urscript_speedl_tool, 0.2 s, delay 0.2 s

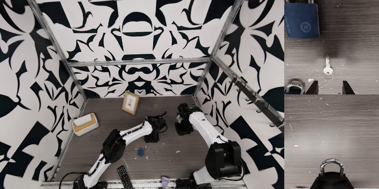R 253 739 343, 0 100 -1, 100 0 1, 31. L 50 837 328, -1 100 -1, 100 1 1, 35. Camera 877, -1 72 70, 100 2 0

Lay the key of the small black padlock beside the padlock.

speedl(in_tool([0.000, -0.095, 0.039, 0.00, 0.00, -0.02]), a=5) # right
rq_move(255) # right
speedl(in_tool([-0.015, -0.147, -0.048, 0.01, 0.22, 0.26]), a=5) # left
rq_move(159) # left
